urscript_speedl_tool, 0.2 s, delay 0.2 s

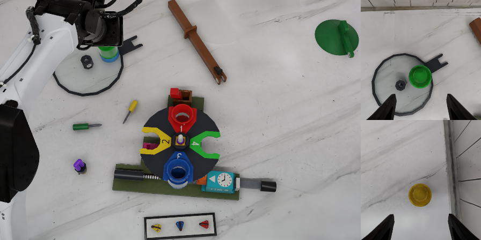R 500 740 240, 2 87 50, 100 0 -3, 72. L -168 723 532, 0 86 50, 100 -1 1, 65. Camera 853, 1 91 41, 100 -1 0

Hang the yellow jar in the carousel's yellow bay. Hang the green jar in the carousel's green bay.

speedl(in_tool([0.008, -0.008, 0.081, -0.04, 0.00, 0.05]), a=5) # right
rq_move(55) # right
speedl(in_tool([-0.001, -0.006, 0.073, 0.00, 0.00, 0.00]), a=5) # left
rq_move(74) # left
